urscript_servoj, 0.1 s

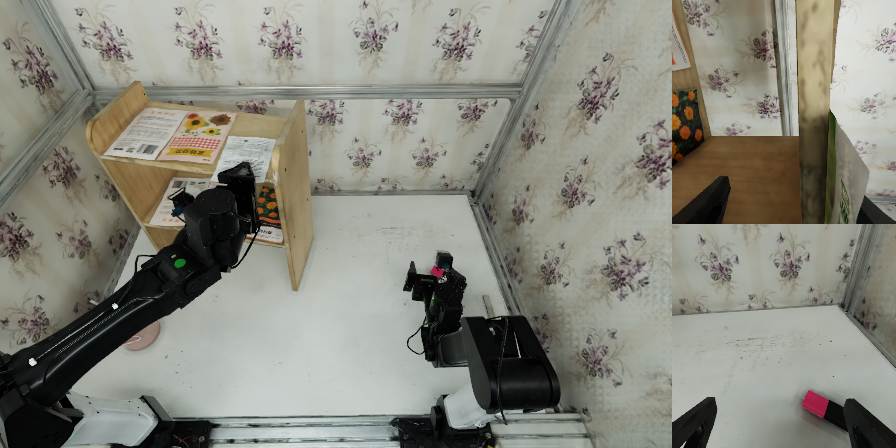R joints 2 88 12 63 8 3, 364 -319 117, 97 -11 -20, -12 -99 -2, 90. L joints -41 78 76 -5 -37 -92, 381 109 403, 99 -5 -10, 10 -6 99, 73. Camera -132 -58 884, 64 -2 -76, -1 -100 1
servoj([0.0270, 1.5354, 0.2157, 1.0987, 0.1313, 0.0546]) # right
rq_move(0) # right
servoj([-0.7083, 1.3655, 1.3203, -0.0920, -0.6544, -1.6000]) # left
rq_move(46) # left

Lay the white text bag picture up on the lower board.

servoj([-0.7136, 1.3537, 1.3252, 0.0072, -0.6614, -1.5794]) # left
rq_move(45) # left
